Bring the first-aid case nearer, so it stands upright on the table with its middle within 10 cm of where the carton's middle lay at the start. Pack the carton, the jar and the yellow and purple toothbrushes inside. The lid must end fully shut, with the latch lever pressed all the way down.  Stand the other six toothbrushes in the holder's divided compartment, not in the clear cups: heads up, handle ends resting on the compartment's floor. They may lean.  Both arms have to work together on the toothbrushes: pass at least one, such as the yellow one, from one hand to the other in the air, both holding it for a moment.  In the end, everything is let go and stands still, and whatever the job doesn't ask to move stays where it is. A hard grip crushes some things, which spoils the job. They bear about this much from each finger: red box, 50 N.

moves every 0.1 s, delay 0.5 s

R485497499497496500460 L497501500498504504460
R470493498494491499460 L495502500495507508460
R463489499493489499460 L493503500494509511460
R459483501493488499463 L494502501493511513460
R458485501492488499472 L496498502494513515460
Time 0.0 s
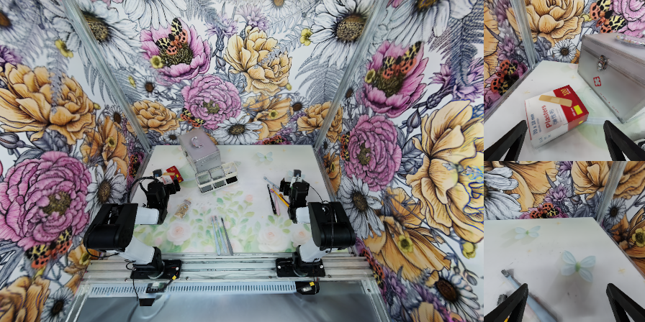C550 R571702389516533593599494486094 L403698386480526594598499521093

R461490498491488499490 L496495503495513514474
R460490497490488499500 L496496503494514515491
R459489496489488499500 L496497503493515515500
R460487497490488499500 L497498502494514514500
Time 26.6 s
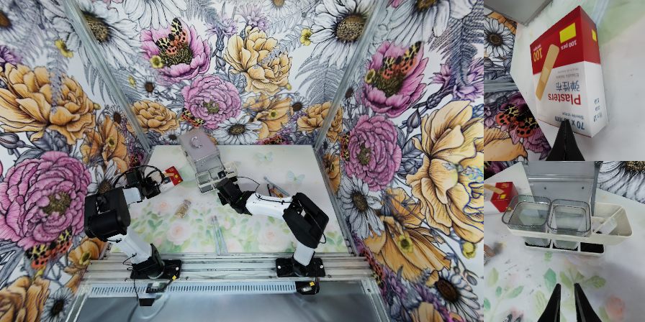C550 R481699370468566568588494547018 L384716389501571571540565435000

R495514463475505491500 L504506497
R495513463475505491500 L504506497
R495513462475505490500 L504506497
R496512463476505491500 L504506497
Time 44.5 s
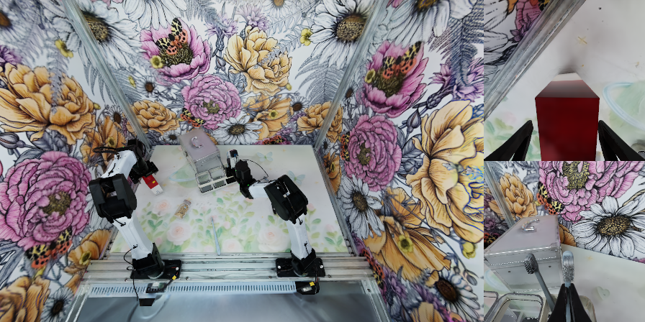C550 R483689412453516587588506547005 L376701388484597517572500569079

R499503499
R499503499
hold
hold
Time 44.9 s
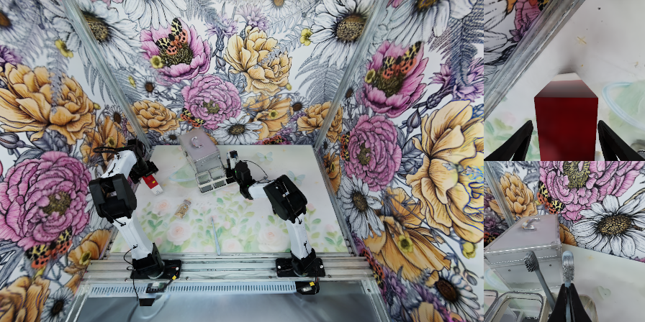C550 R483690412453516587588506547005 L376701388484597517572500569079

hold
hold
R500501500499500500514 L500501500500500500495
R500501500499500499514 L500501500500500500495
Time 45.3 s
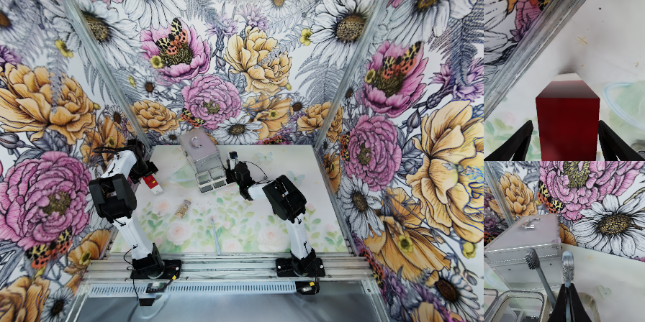C550 R483691411453515587588506546005 L376702388484597517572500569079

R500500500500500499512 L500501500500500500493
L500500500500500500493
L500500501500500500493
L500500501500500500493
L500500501500500500493
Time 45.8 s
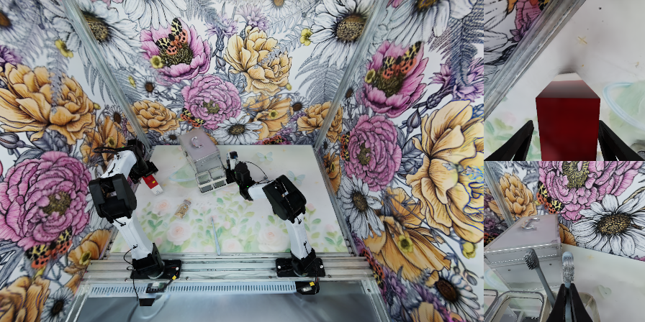C550 R483691411454515587589506546007 L376702388484597517572500569077

L500500501500500500493
L500500501500500500493
L500500501500500500493
L500500500500500500493
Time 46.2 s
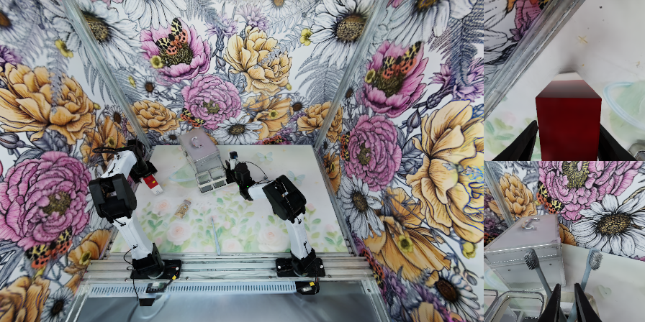C550 R483691411454515587589506546018 L376702387484597517572500569066

L500499501500500500493
L500499501500500500493
L500499500500500500493
L500500500500500501493
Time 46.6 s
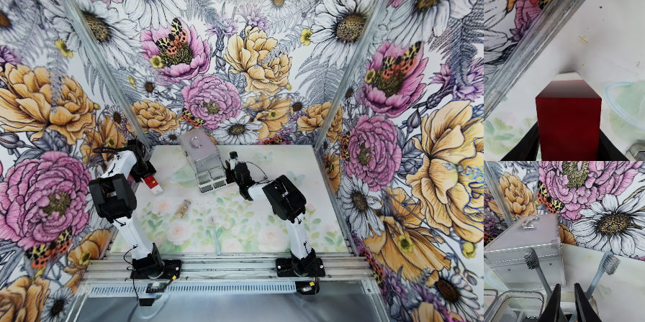C550 R483691411454515587589506546018 L376702387484597517572500569055

L499500500500500501493
L499499500500500501493
L499499500500500501493
L499500500500500501495
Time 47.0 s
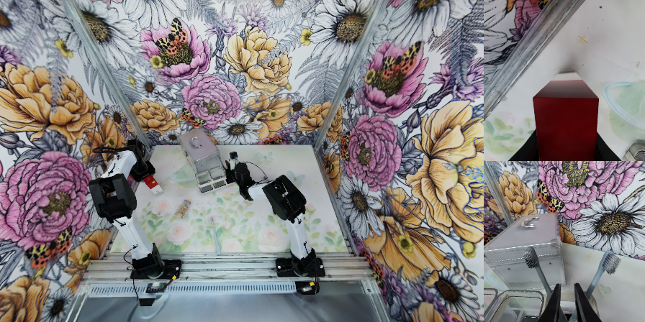C550 R483691411454516587589506546018 L376702388484597517572500569045

L499500500500500501495
R507498487 L502489493500503501506
R514496474 L504478486500506501500
R519493463 L509478472500511501500
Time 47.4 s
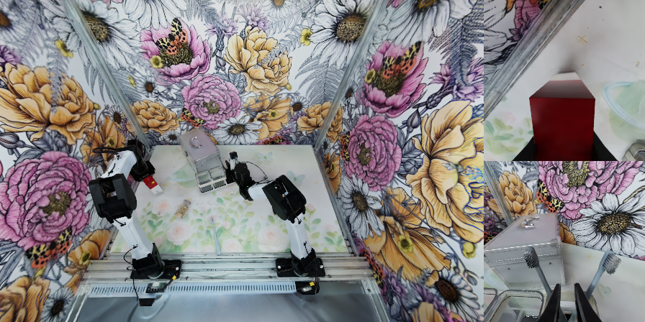C550 R483691411454516587589506546018 L376702388485597517572500569041

R519479461502500503500 L513480460501516500500
R516474466504500504500 L515487457501517500500
R509481467499501502500 L509492459501519499500
R503489468493502499500 L504496462502520499500
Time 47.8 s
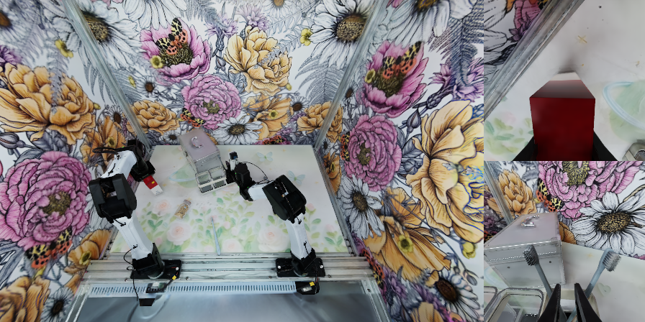C550 R483692411454516587589506546018 L376702388485597517572500569041

R499496470489502498500 L501497466503519499500
R500502477488502497500 L492496468503519499500
R503510483488503497500 L485495471504519499500
R504514487488503496500 L480497471504519499500
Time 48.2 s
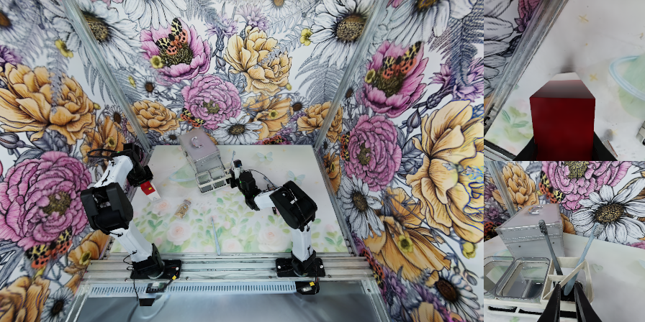C550 R489693397454521586588504546018 L380697375486598517581502558041

R502510487489503496500 L477502471503519499500
R499503486490503498500 L477504473503519499500
R498496490492503499500 L483504481504517499500
R495496485489503498500 L493510491504513499500
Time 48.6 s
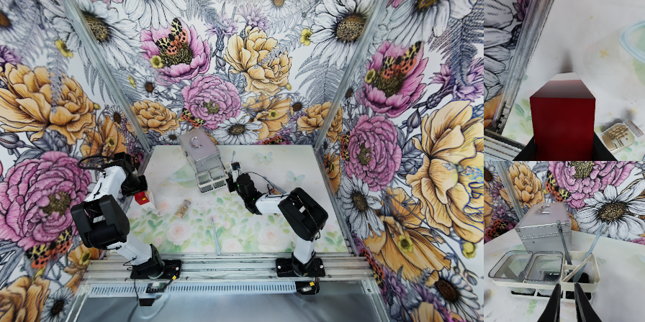C550 R487689389453525585588505547018 L379697363489598517589502547041

R492499478484504496500 L502514500505510499500
R490503471480504494500 L505510504505507499500
R490507467477505492500 L504504505505505499500
R495512466475506491500 L503501507505503499500
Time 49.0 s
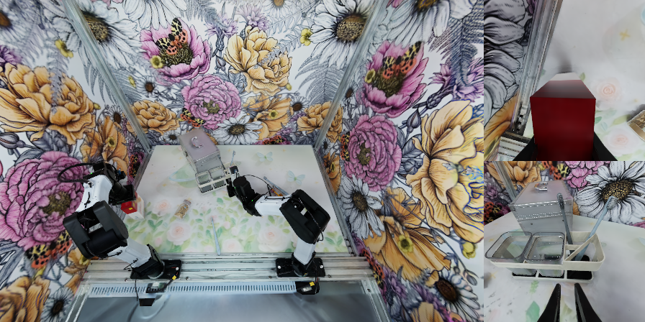C550 R488696383457540581589504545018 L368698351492598518594502534041

R498516466474506489500 L504500505504502498500
R499520465474506488500 L504500504503501498500
R499526463473506486500 L504500504503501498500
R499530460471506486500 L504500503503501498500
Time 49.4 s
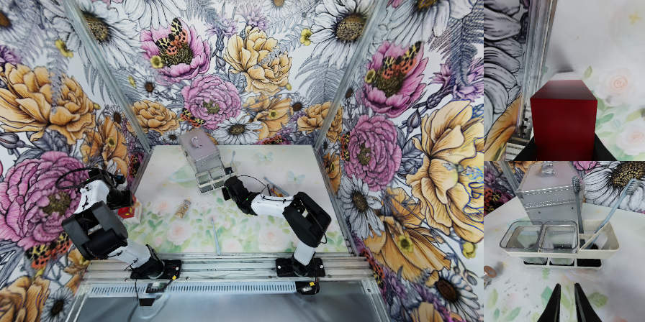C550 R483696378459551576589504545018 L367702348493598519596502526041

R499529459471505486500 L504500502
R499526459471505486500 L503500501
R499523458471505486500 L502500500
R499522457471505486500
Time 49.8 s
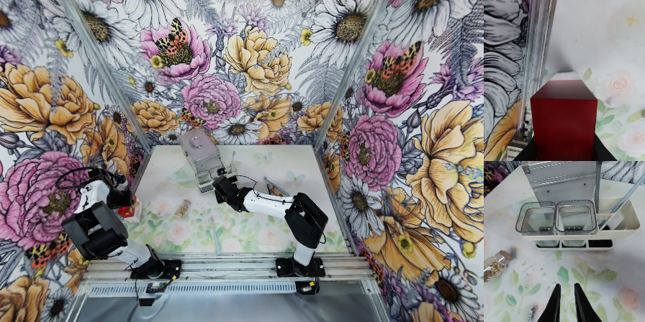C550 R478696369465568564591506542018 L366702349493598520597502525041

R500522455471505486500
R502521457472505486500
R504519460475505487500
R506515465478505488500
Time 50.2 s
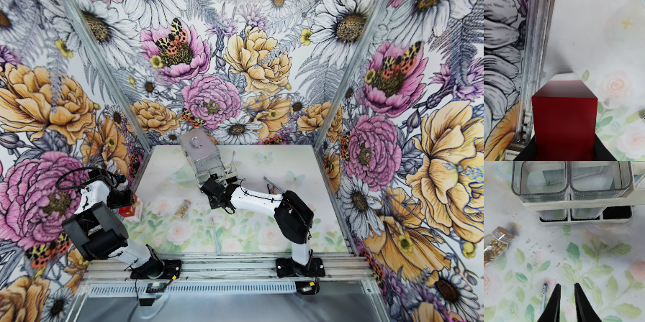C550 R473702357478587544592504538018 L367702350494597523597500524041

R509510474484504491500
R508507478486504492500
R507506481488503493500
R504507482488503493500
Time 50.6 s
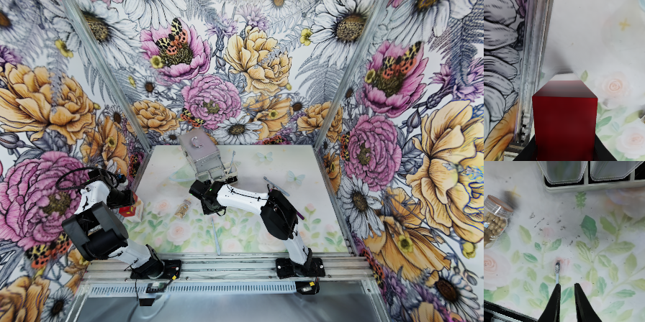C550 R469707347488596523593503536018 L367702350495597524597499523041

R504508482489503493500
R505507483489503493500
R505506483490503493500
R505505484490503493500
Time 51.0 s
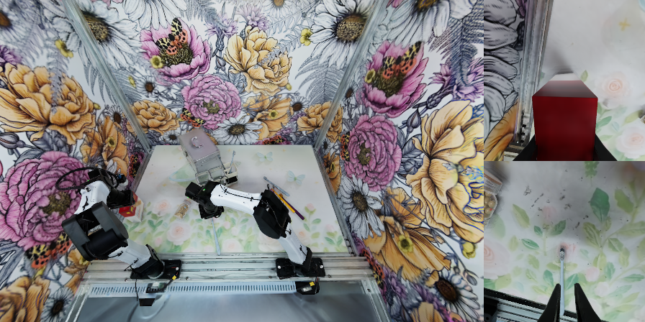C550 R468709341494599512594502534018 L367702350495597524597499523041

R506505486491503494500
R507504489493502495500
R509503491494502495500
R508503493496502496500
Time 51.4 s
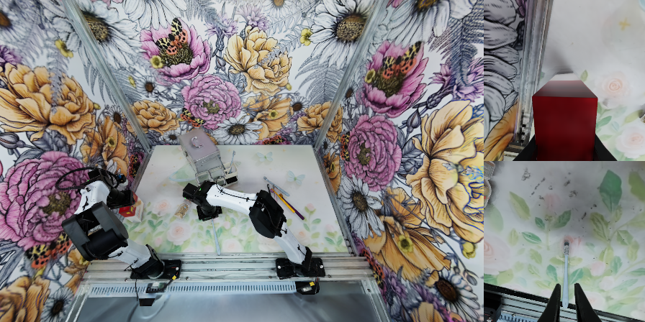C550 R467711338497600504594501533018 L367702350495597524597499524041

R507503494496502496500
R507503494496502496500
R506502495497502496500
R504502497498502497500
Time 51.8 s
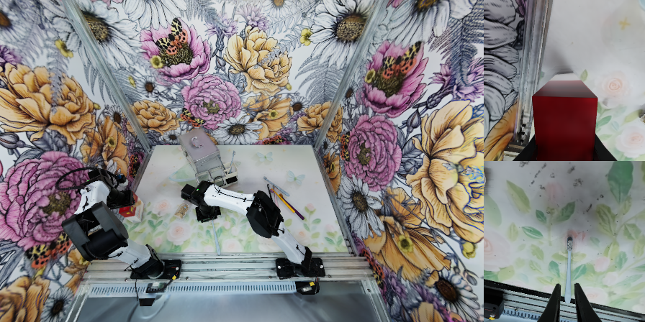C550 R466711336499600499595501532018 L367702350495597523597499524041

R502501498
R501500499
hold
hold
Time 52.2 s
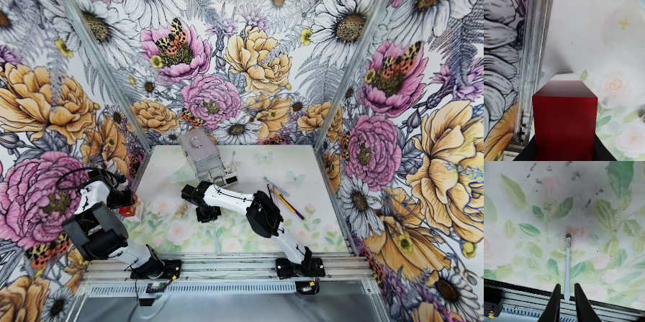C550 R467712335501600497595500532018 L367702350495597523597499524041

hold
R498514501 L500500500500500500534
R498529501 L500500500500500500534
R498541501 L500500501500500500520
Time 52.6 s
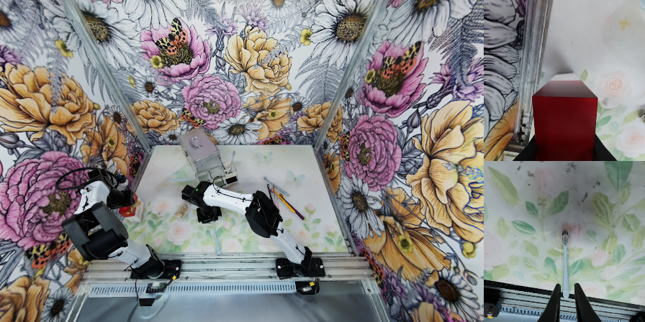C550 R468712334503600496595498530018 L367702350495597523597499524041

R499547500
R497539501 L500486501
R495529502 L500472501
R495516502501499503500 L500458499502500501500
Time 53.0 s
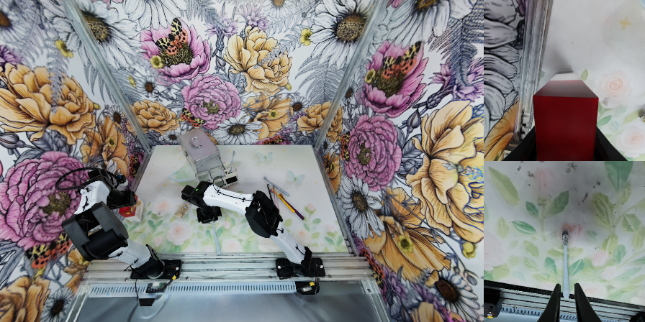C550 R468713334503600496595498530018 L367702350495597523597499524064

R496509502 L501451496504500501500
R499507500 L503464493503500500500
R501506499 L509469497506503498500
R502506499 L515471504510507496500
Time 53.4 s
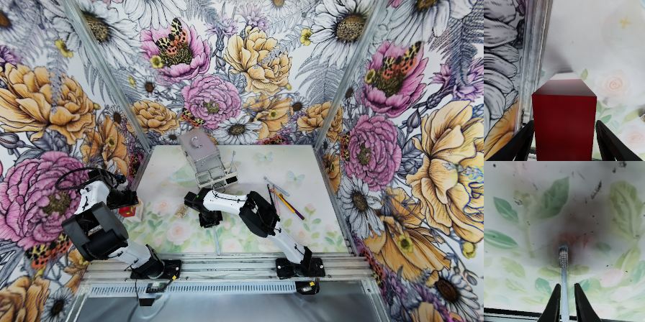C550 R469725333505600495595496530018 L367701349495597522597499524074

R503506499 L521478521515512494500
R503505499 L523483535519516493500
R502504499 L526491545520518492500
R501502500 L527496552521520492500
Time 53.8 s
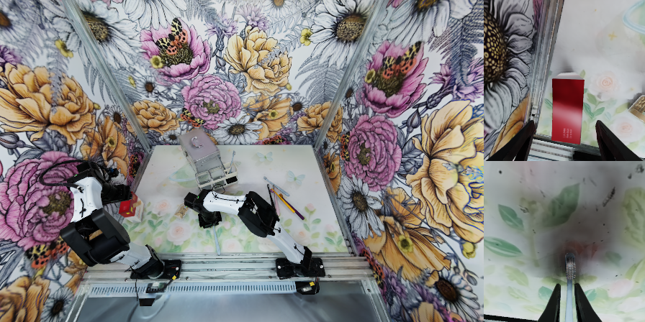C550 R467727334503600496595499530018 L367687349492596527597501525074

L528499555522521491500
L528504555522521491500
L527505555522521490500
L528504555522521491500
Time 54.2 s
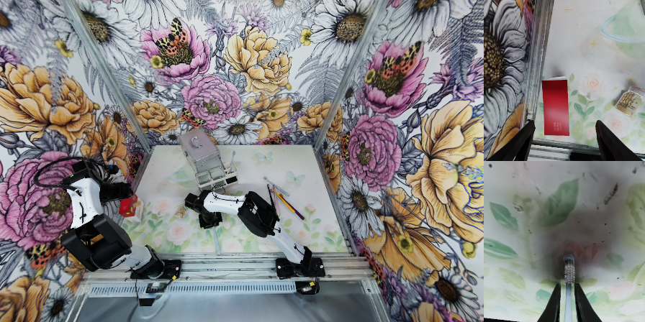C550 R468728334503600495595498530018 L371682352498593537598495517074

L528503556523521491500
L529505555524521491500
L522503541518516493500
L522504540519516493500
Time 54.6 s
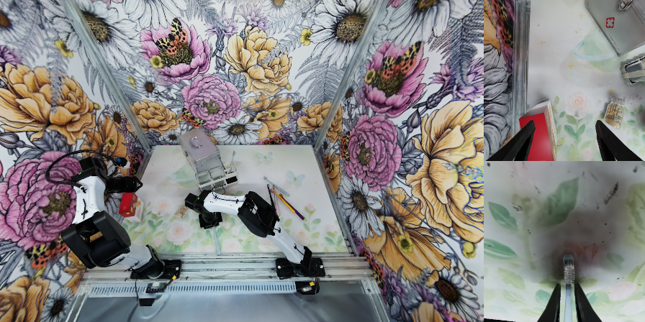C550 R468728334503600495595498530018 L378681365512584553599487498074

L523503542520517493500
L521505535517515494500
L523509537517517494500
L524509539519517494500
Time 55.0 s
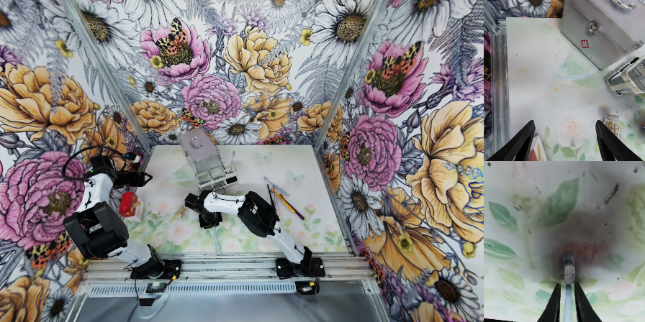C550 R468728334503600495595498531018 L385684378528572563596481479074

L521507534516515495500
L524510535517516494500
L525510536519517493500
L522509532517515494500
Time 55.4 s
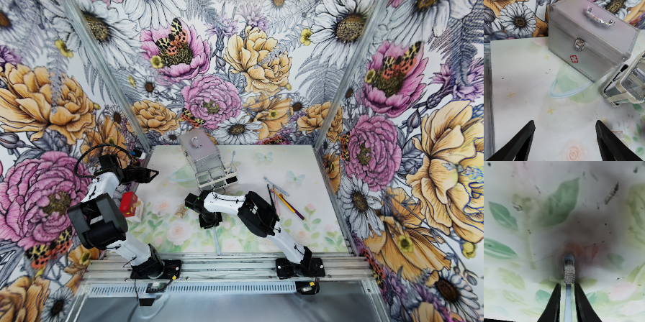C550 R468728334503600495595498531018 L389686388539561569592481465074

L524511533518516493500
L524508536520517493500
L521504532518515494500
L522505533518516494500
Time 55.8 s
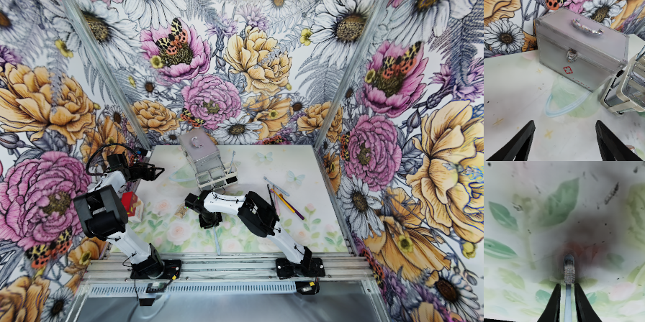C550 R468728334503600495595498531018 L394689397550551570586482452074

L522501531518515494500
L521500531518515494500
L518501521514512495500
L516500517512511496500
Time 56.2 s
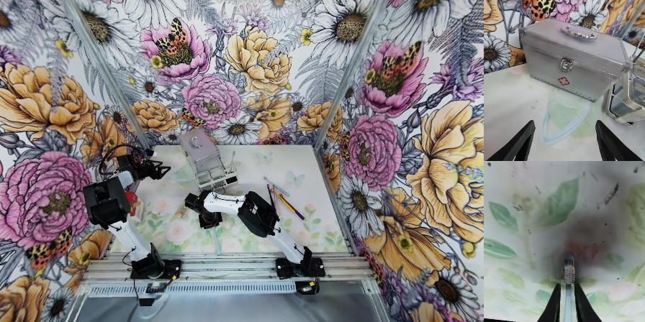C550 R468728334503600495595498531018 L398695405559541570580484441074

L514499515511510496500
L514501516511510497500
L515505513509510496500
L515506510507509497500
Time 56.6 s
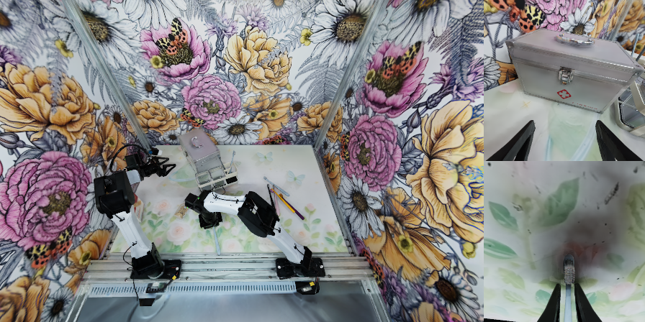C550 R468728334503600495595498531018 L403699415569528566571489430074

L514505509506508497500
L513504509506508497500
L512505509506508497500
L512506507505507497500
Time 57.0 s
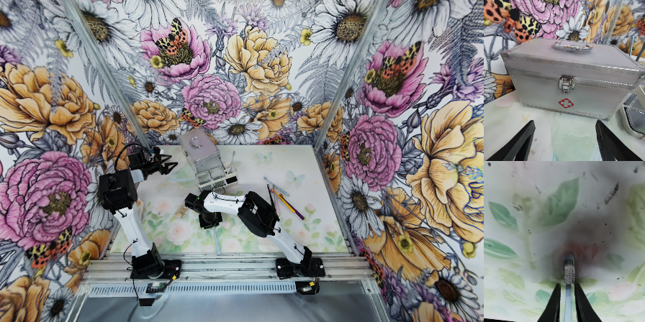C550 R468728334503600495595498531018 L405699419573521565567494426074

L511506504504506498500
L510504502503505498500
L509504502503505499500
L508505501502505499500
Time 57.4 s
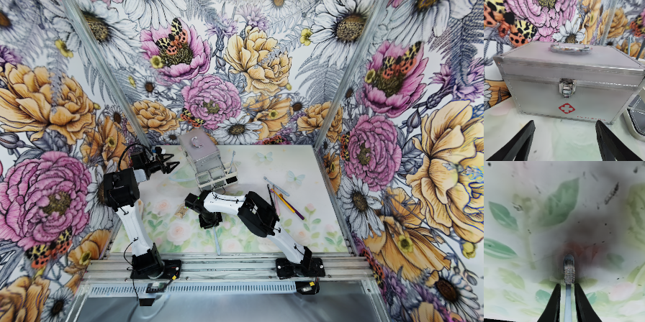C550 R468728334503600495595498531018 L406700422576517562564496423074

L508506501502505499500
L507506500501504499500
L505504500
L502500500
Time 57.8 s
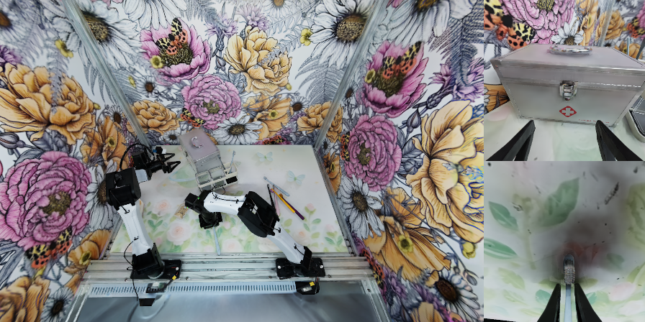C550 R468728334503600495595498531018 L407700423578515561562497422074

L500498501
hold
hold
hold
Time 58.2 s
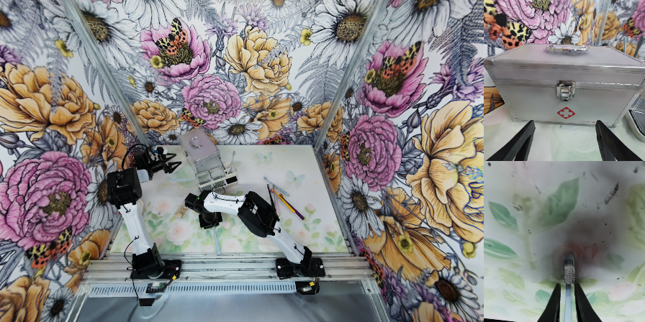C550 R468728334503600495595498531018 L409702423580513558559498419074

hold
R501501500500500500482 L505502504500500500463
R501501500500500500482 L511504508500500500463
R503501501500501499494 L516506511500501500480
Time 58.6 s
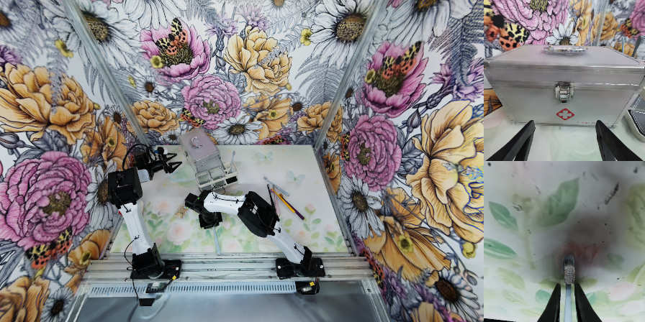C550 R468728334503600495595498531018 L410701424581512558558499419074

R503501501 L518508513
R503486501 L514507513
R503471501501500499500 L509505512
R503457502 L506503511
R503445511507500502496 L505503511499497501500
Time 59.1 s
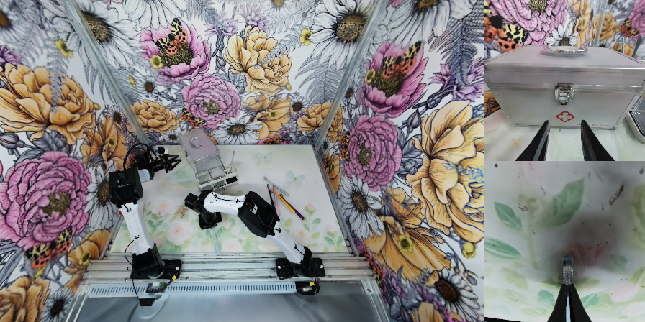C550 R467728334502600495595500531005 L411701425582512557557499418038

R504438519512499506496 L506504511
R507440522515499507496 L506505510
R509440527518498508496 L504505507499497500500
R512445532521498508496 L501505505499497500500
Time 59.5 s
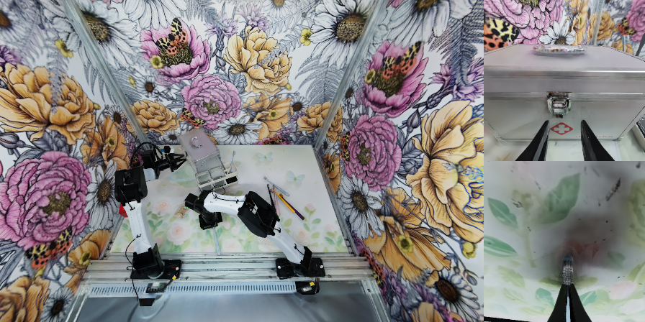C550 R468727333504600494595498531005 L417703427583512555555498417038

R511457530519499507496 L498504504499497500500
R509455533521499509496 L498503503
R506452536523498510496 L497503503
R504454533521499510496 L498504503
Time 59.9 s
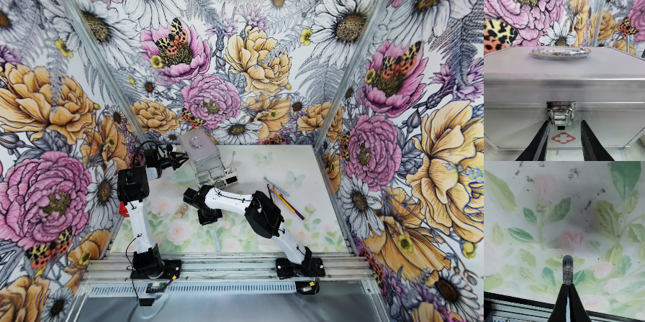C550 R468717335501600500595499532005 L419703430583512555555499417038

R503449536522499512496 L498504502
R504447537524498512496 L499503501
R504453533521498511496 L499502500
R504448535523499511496
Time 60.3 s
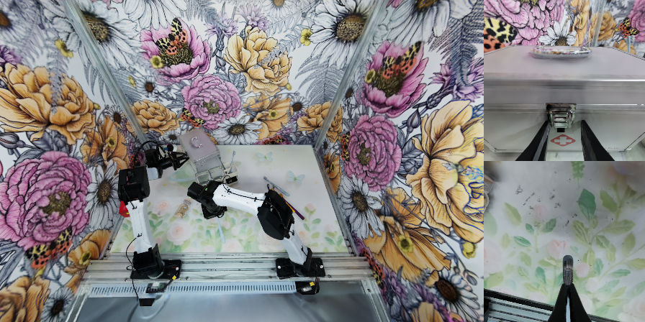C550 R473706342496599517594498535005 L420703430583512555555499417038

R504445537525498512496
R504450533522499511496
R505445535523499512496
R504441537525499514496
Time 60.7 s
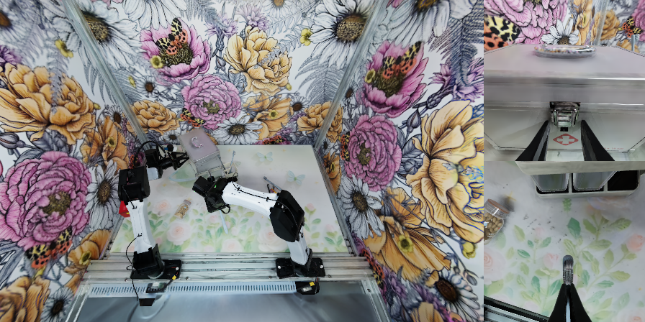C550 R475699349490595530593499537005 L420704431582512556557499418038

R503447532523499512496
R504442534524499513496
R503438536526498514496
R503443532523499513496
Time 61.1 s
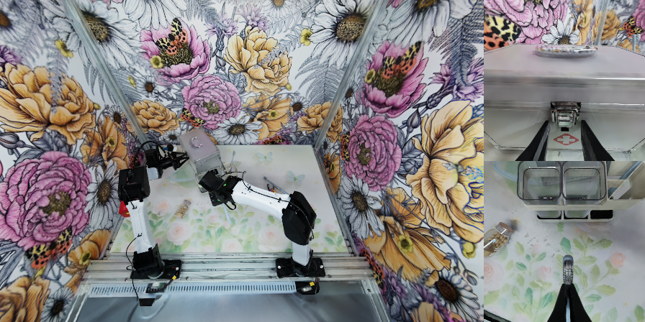C550 R478691358482587546592498540005 L419704431581512557557499418038

R505438533525499514496
R504434534527498515496
R504439530524499514496
R505434532525499514496
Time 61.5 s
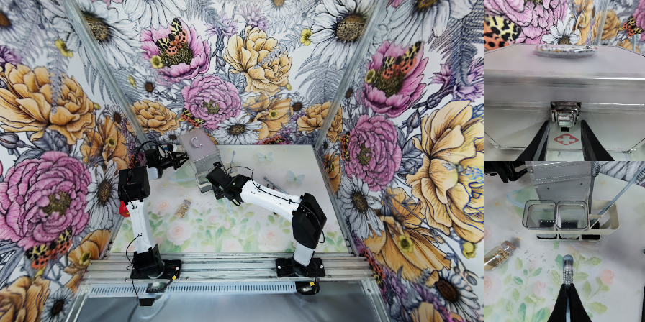C550 R480683366475577559591498542005 L419704431581512557557499418038

R504430532527498515496
R504436527524498514496
R504433529525497515496
R502430531526496516496
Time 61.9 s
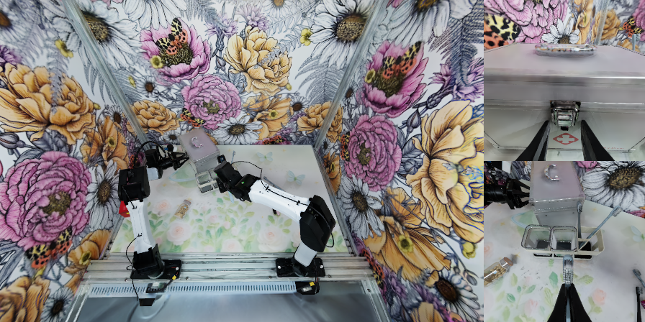C550 R482677373469566568590497544005 L419704431581512557557498418038

R501433528525496515496
R496440533522497514496
R488447537520496512496
R486456534516497511496
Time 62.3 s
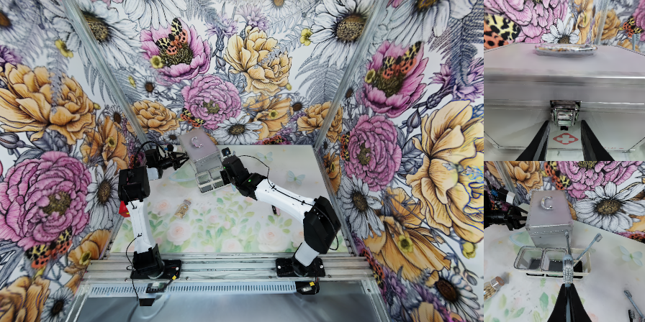C550 R485668383464550579589495544005 L419704431581512557557498418038

R483461536513498509496
R483461532512498509496
R482459531511498509496
R488461522510499509496
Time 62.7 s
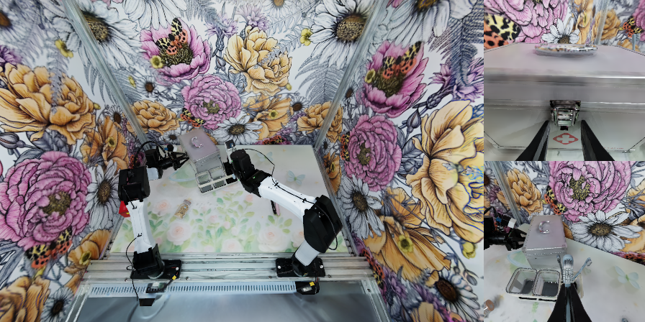C550 R486659392459535584589495545005 L419704431581512557557498418038

R491464518509499508496
R492464517509499508496
R492463518509499508496
R493465517508500508496
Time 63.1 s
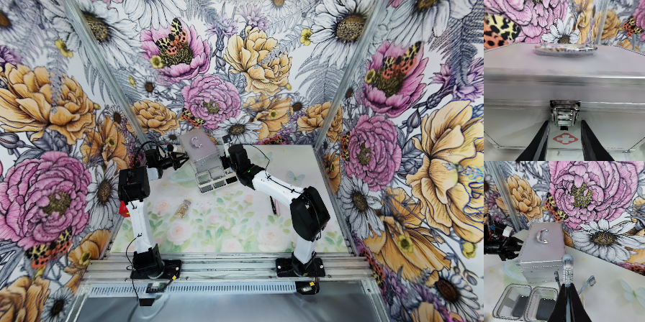C550 R482660402457530585588494546005 L419704431581512557557498418038

R494465515508500507496
R494465513508500507496
R495466513508500507496
R495468513507500507496
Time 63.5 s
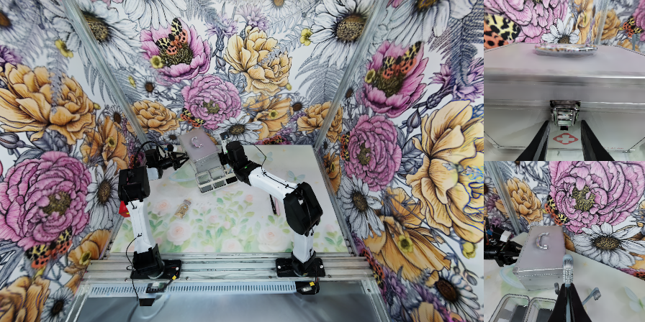C550 R479660407456529585588495547005 L419704431581512557557498418038

R496469512507500506496
R497468510507500506496
R499468507507499506496
R500468505507499506496
